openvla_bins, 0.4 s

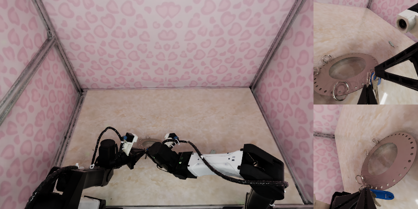R -29 205 835, -48 -11 87, 58 71 41, 2. L -64 224 850, 82 -13 56, 57 30 -77, 2. Camera 879, -1 -64 -77

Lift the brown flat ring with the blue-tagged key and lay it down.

128 128 128 128 128 128 0 128 128 128 128 128 128 0
